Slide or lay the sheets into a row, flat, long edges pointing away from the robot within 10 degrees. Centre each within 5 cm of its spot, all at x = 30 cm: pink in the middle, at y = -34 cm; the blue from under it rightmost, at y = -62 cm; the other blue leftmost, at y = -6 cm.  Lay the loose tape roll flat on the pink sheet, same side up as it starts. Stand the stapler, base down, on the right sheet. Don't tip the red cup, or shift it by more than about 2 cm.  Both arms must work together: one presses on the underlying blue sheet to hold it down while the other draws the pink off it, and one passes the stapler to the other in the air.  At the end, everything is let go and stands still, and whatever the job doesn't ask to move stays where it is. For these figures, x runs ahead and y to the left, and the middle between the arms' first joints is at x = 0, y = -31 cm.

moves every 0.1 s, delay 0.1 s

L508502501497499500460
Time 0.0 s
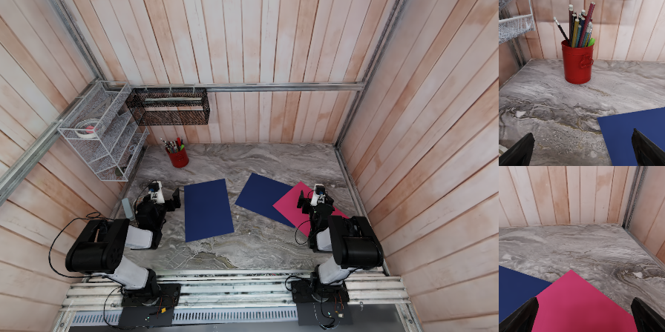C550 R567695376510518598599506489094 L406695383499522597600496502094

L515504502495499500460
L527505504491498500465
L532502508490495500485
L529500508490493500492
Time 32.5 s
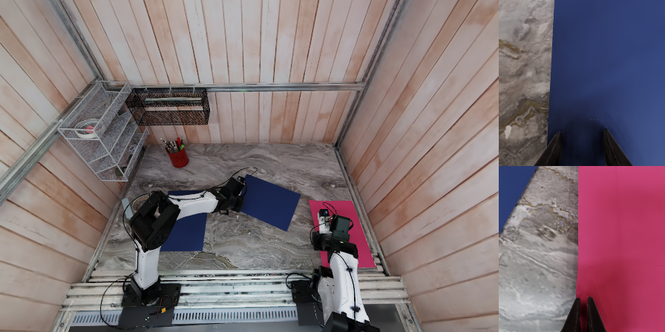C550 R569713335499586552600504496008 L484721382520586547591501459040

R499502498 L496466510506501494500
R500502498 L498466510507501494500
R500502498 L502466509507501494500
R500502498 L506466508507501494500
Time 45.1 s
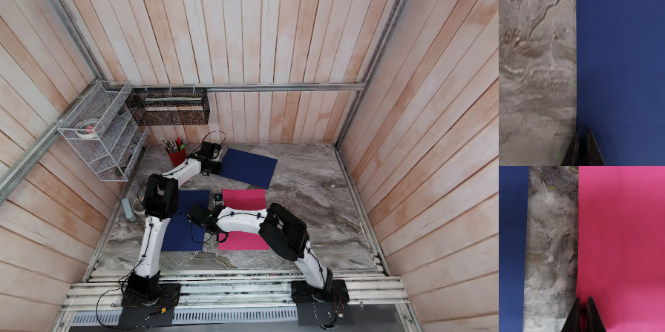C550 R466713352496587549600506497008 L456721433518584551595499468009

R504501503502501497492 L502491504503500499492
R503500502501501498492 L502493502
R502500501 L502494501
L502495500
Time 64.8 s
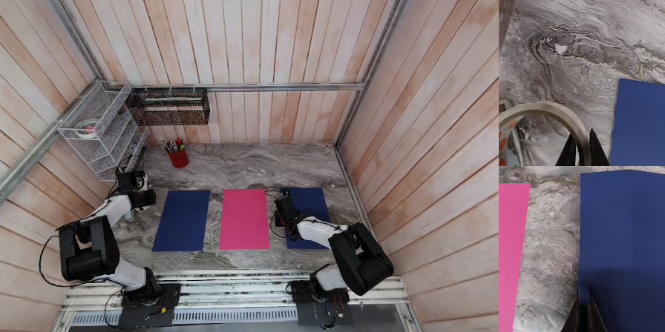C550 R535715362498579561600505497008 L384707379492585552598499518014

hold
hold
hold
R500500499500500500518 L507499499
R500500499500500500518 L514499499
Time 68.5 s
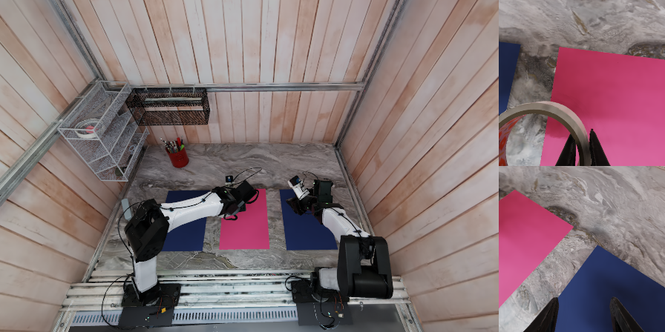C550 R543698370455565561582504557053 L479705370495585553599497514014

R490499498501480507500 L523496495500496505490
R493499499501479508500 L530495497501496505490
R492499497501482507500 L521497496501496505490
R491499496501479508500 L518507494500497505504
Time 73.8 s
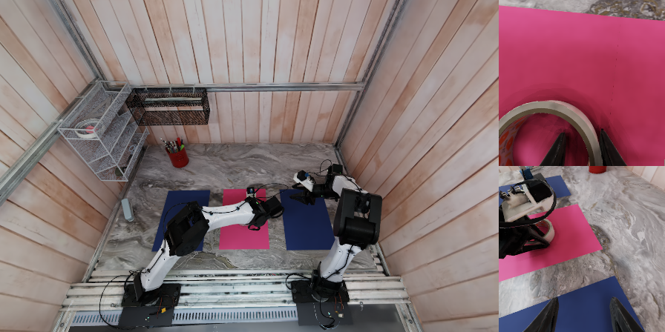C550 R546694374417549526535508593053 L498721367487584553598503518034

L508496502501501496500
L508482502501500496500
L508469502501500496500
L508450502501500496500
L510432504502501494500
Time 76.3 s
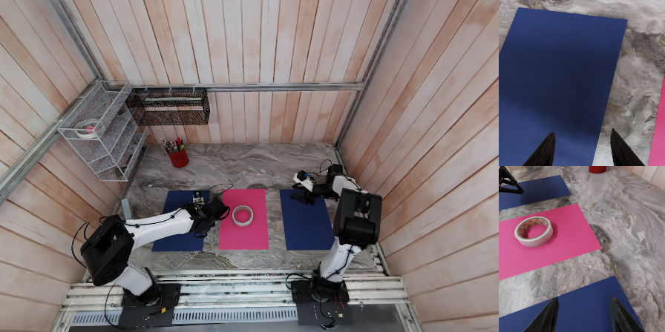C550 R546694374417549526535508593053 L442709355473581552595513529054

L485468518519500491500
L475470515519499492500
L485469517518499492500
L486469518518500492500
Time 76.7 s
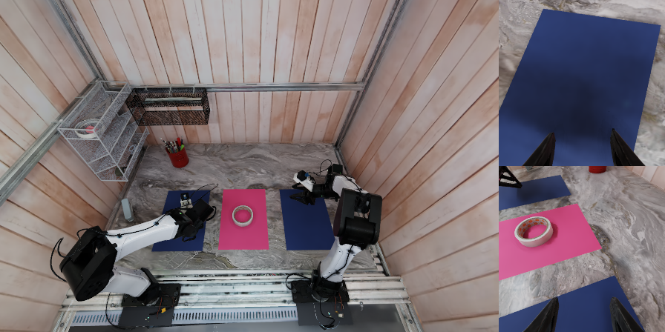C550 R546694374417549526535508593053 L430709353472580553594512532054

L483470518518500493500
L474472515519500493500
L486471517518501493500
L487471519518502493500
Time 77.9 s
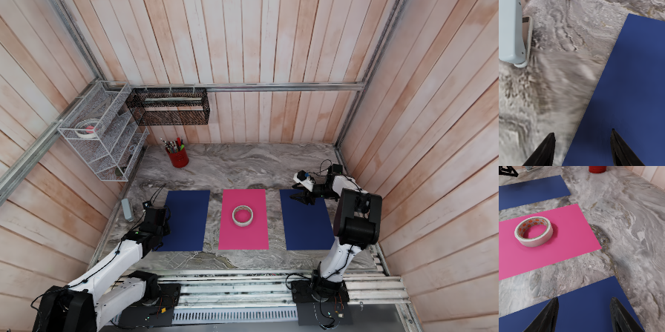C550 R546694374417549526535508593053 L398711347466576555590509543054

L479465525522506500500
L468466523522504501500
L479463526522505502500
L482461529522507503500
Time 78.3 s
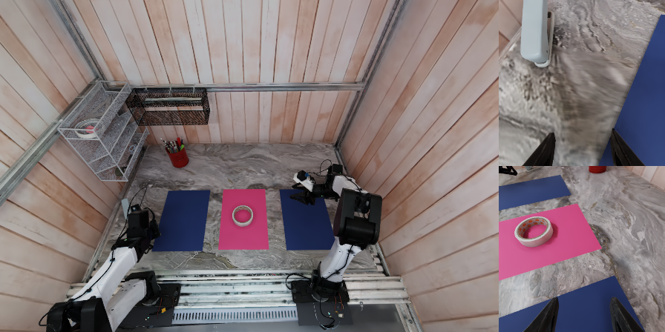C550 R546694374417549526535508593053 L386713344466577554588506547054

L482460529523508504500
L477460527522505505500
L480461527521506506500
L484460528521507507500
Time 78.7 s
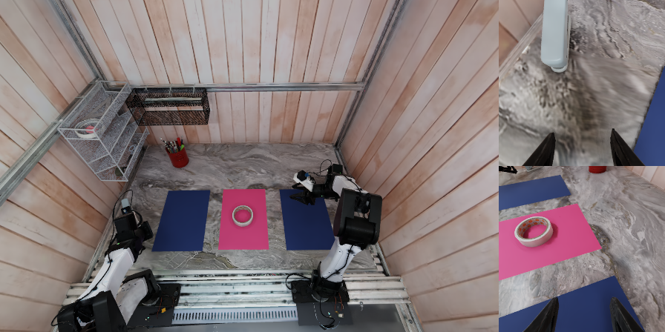C550 R546694374417549526535508593053 L380713343467576556588502548054

L485459528521506508500
L486459527520506509500
L487459527520505509500
L487459526519505509500
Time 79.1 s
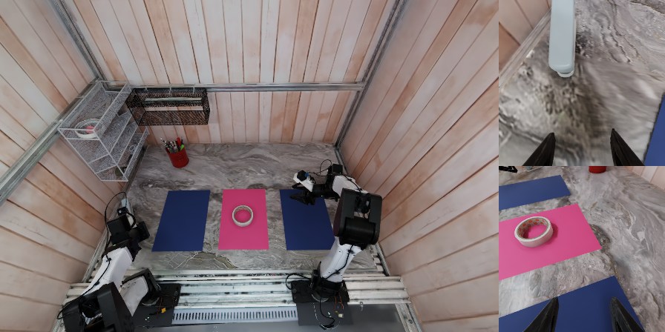C550 R546694374417549526535508593053 L376714343469575558588500547054

L486459526519504509500
L485459525519504509500
L486459525519504510500
L489458526519504510500
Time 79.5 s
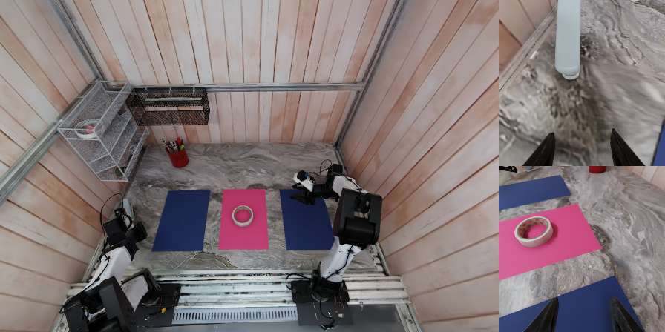C550 R546694374417549526535508593053 L374714343469574559588499547054

L492458526518504510500
L492458525517504510500
L492459524517503510500
L492459524517503510500
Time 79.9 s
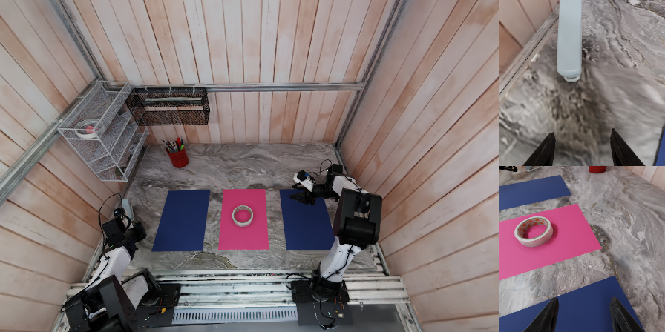C550 R546694374417549526535508593053 L374714344469574560588498547054

L492461523516503509500
L492466520514502508500
L493474516511501506500
L494480512508501505500
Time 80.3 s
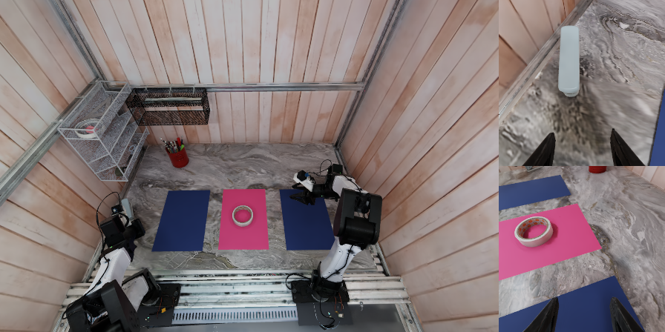C550 R546694374417549526535508593053 L373708347467566567589499545054

L496486508505500503500
L498492505503500502500
L499497502
hold
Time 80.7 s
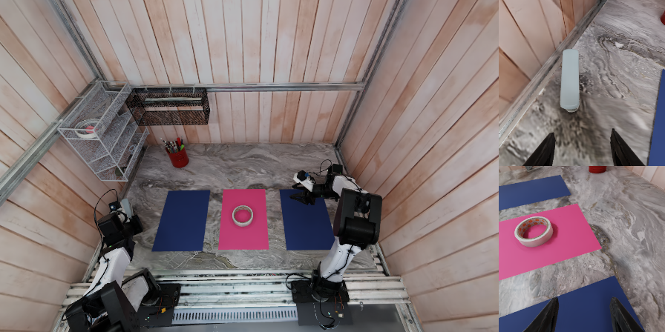C550 R546694374417549526535508593053 L372703350465561571590499544054

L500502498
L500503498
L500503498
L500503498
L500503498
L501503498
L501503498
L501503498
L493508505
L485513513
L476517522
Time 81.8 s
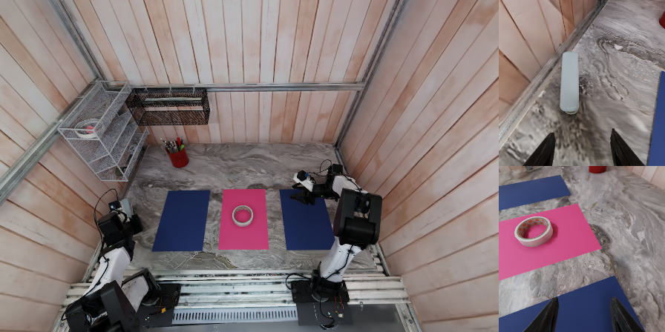C550 R546694374417549526535508593053 L371703351465561572590499544054

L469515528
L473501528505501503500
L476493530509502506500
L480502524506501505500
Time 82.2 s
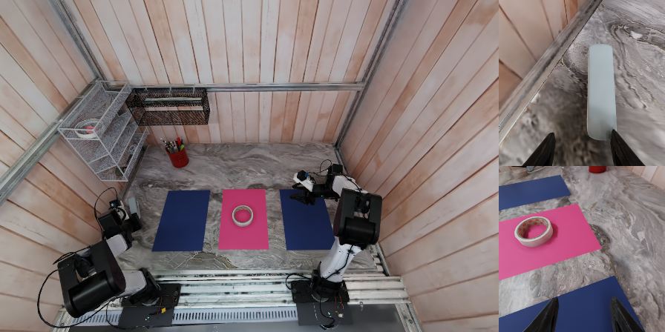C550 R546694374417549526535508593053 L365713355468566567589497545054

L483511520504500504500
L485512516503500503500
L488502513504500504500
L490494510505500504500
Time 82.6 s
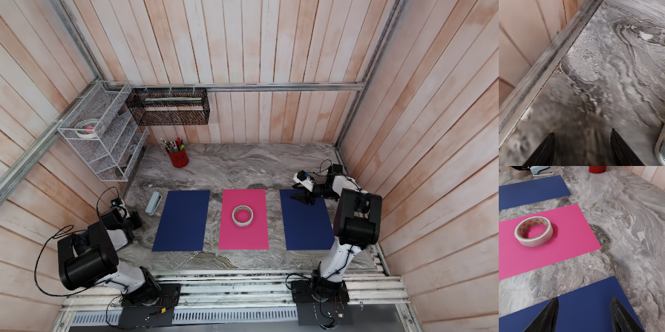C550 R546694374417549526535508593053 L362719361468565568589498545054

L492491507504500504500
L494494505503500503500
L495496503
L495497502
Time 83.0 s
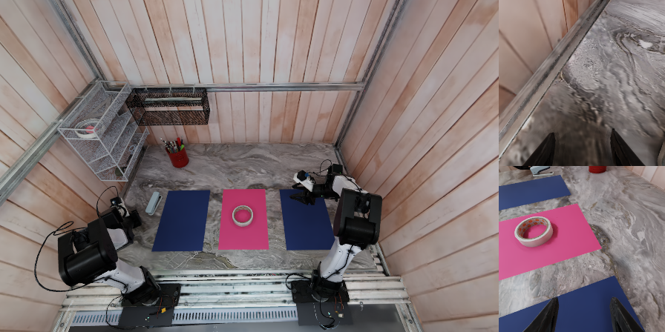C550 R546694374417549526535508593053 L361717363466562571590498544054

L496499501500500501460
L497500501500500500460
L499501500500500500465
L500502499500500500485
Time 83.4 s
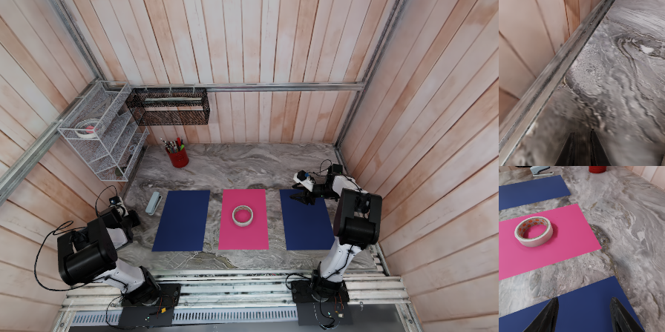C550 R546694374417549526535508593053 L359716363465561571589499545010

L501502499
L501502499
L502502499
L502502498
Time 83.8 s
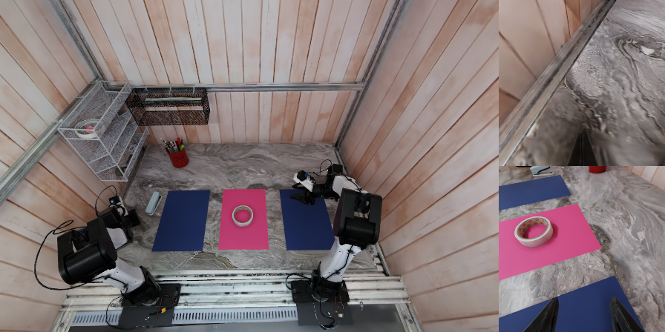C550 R546694374417549526535508593053 L359716363465561571589499545000

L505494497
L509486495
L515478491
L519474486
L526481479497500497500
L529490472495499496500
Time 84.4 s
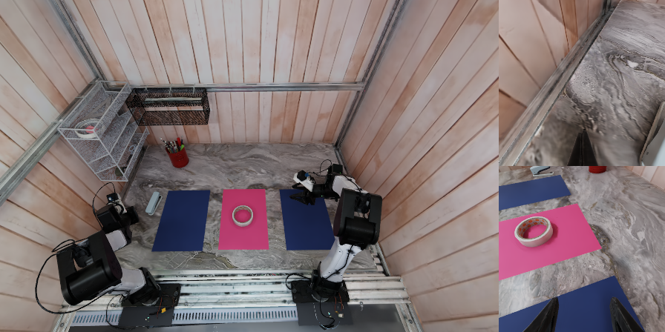C550 R546694374417549526535508593053 L362705363464556575590500543000

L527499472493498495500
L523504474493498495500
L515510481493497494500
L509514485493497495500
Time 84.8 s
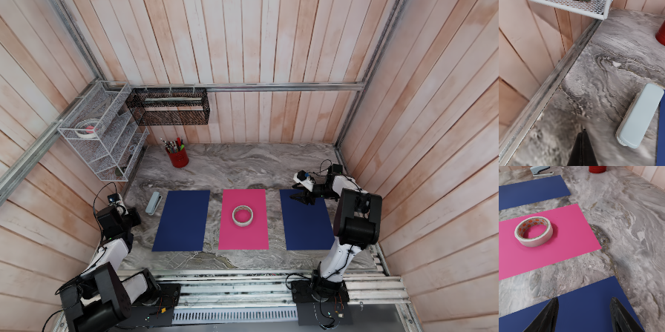C550 R546694374417549526535508593053 L369699358465556575591500542000

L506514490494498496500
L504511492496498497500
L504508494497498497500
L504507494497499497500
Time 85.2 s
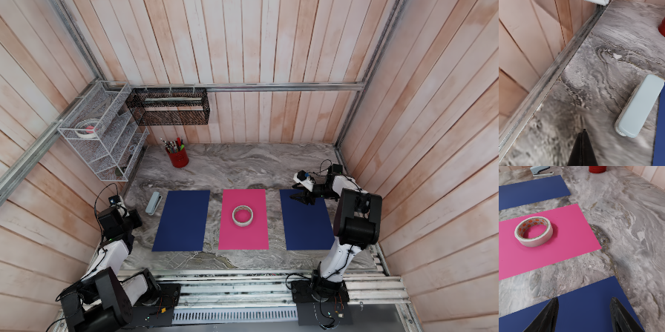C550 R546694374417549526535508593053 L370701356465559573590500543000

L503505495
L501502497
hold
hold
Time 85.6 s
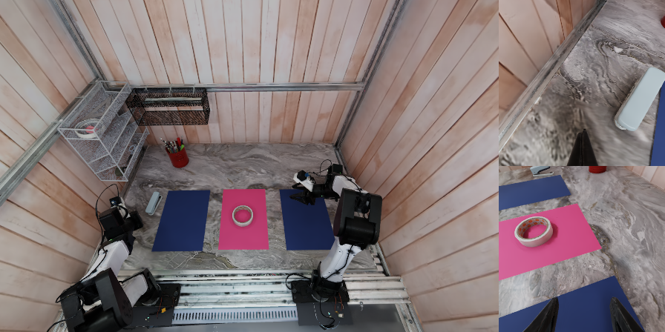C550 R546694374417549526535508593053 L371703354466562571590499544000

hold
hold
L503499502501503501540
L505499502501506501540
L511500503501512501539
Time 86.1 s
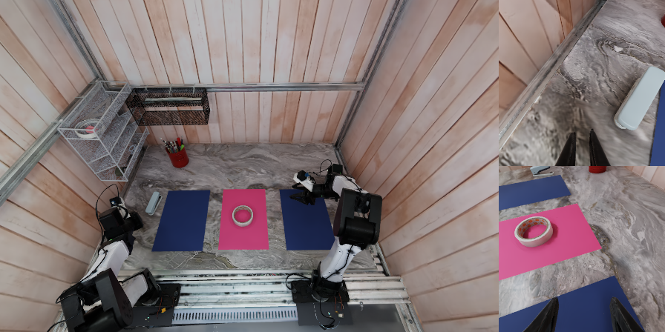C550 R546694374417549526535508593053 L371703354466562571590499544027

L516499506501518501515
L520499507501523500508
L524499507500527500500
L526500507500529500500
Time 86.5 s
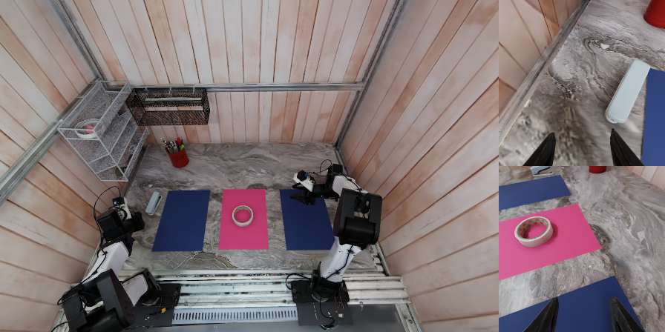C550 R546694374417549526535508593053 L374703355474562574594498534053

L527499508500530500500
L521497508501523501500
L519493509502522501500
L517492509503520501500
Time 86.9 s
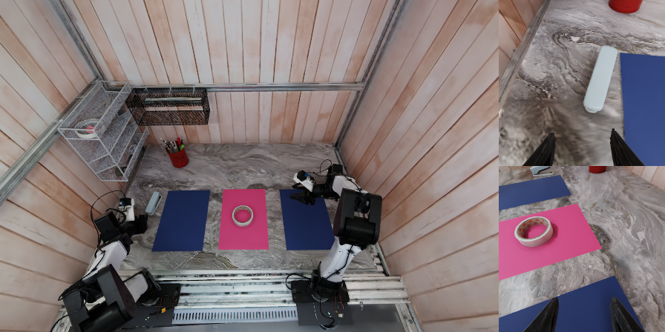C550 R546694374417549526535508593053 L381706356494563577599497510054

L515492509503519501500
L512493507503516501500
L511493507502515500500
L511492507502515500500
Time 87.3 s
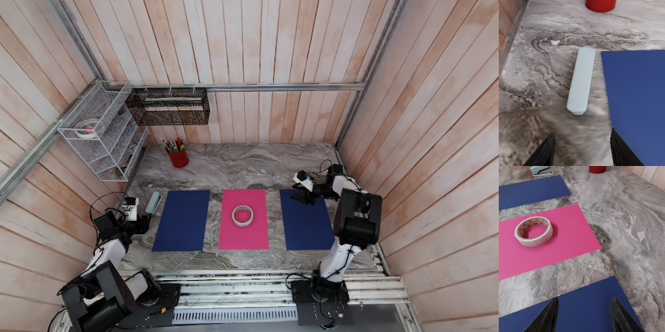C550 R546694374417549526535508593053 L385705357505563578600497496054

L511492507502515500500
L510493506503513500500
L508494504502511500500
L506494504502508500500
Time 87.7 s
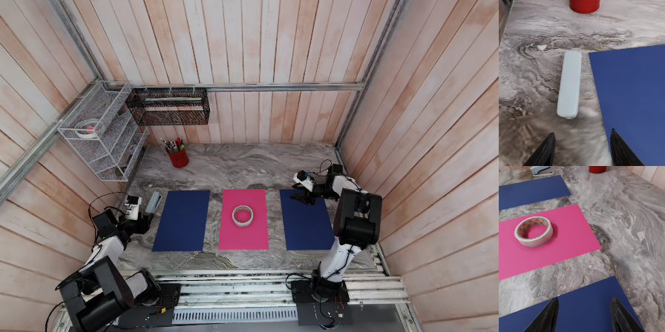C550 R546694374417549526535508593053 L388705358513563577599497486054

L503493504502506500500
L502494505503505500500
L501494505503504500500
L501493505503504500500
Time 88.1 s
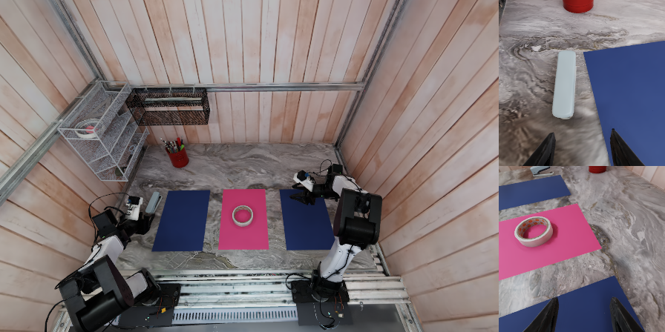C550 R546694374417549526535508593053 L389705358515563576598497483054

L500493504502503500500
L500494504
L501499501
L501502499
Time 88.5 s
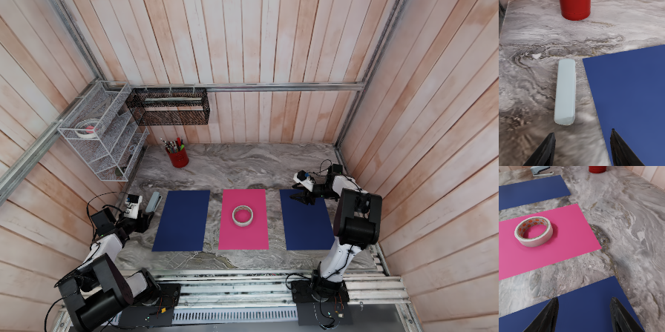C550 R546694374417549526535508593053 L389703360517561577598498480054

L501502499
L501502499
L500502499
hold
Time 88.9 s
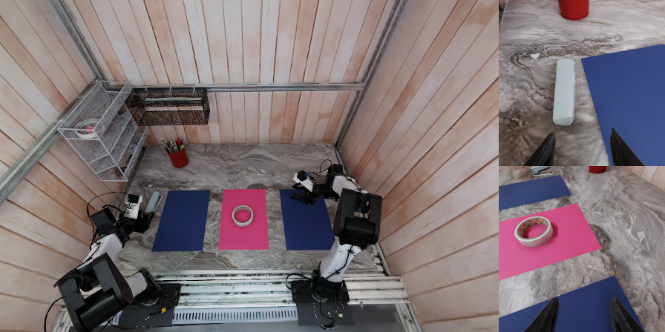C550 R546694374417549526535508593053 L389703360518561577598498479054

hold
L496507507
L492512515
L487517525
L481515534504499502500
L483511535506499504500
